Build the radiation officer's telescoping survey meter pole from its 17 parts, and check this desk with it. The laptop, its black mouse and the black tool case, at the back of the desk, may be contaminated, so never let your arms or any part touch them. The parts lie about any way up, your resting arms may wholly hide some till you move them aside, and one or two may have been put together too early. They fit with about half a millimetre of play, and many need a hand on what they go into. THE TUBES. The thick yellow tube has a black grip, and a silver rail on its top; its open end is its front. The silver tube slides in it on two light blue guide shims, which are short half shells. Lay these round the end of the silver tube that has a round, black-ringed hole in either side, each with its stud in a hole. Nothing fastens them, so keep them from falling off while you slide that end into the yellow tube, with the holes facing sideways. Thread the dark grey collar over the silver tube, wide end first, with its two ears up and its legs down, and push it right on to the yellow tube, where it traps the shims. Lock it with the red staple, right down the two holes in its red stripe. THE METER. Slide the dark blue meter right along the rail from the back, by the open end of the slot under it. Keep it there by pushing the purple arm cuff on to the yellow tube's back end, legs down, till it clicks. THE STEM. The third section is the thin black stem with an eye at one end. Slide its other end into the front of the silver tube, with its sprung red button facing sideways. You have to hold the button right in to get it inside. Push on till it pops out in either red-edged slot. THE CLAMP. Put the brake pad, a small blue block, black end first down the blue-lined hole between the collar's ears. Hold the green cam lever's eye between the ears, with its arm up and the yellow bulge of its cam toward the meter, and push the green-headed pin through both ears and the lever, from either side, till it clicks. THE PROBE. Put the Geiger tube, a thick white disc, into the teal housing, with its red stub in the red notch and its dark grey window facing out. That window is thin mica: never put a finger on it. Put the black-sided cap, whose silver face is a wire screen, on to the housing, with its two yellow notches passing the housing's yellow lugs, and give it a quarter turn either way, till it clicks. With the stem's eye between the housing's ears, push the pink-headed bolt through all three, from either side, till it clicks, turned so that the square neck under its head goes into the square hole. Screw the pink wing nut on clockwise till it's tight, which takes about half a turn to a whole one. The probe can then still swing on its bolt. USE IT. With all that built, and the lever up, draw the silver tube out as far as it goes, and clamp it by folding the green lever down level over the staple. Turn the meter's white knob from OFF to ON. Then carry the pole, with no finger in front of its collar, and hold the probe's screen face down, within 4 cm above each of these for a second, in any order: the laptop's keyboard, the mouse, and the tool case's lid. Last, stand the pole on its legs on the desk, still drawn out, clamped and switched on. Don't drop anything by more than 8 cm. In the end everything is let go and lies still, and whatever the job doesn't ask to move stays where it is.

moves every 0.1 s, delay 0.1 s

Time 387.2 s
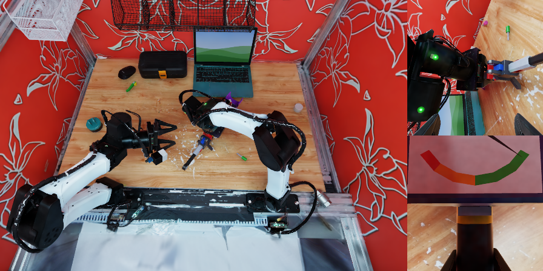C563 R516704360520591535583503444033 L480675340594525522483593469076

R508494506505501495490
R507493505505500495490
R506493505504500496490
R505492505504500497490
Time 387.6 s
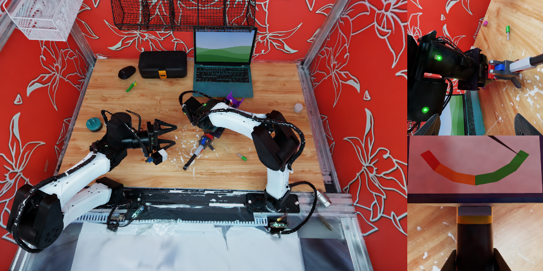C563 R517704360523591535583501444033 L480675340594525522483593469076

R503492506504500498490
R502492506504500498490
R501492506504500499490
R500493506504500500490
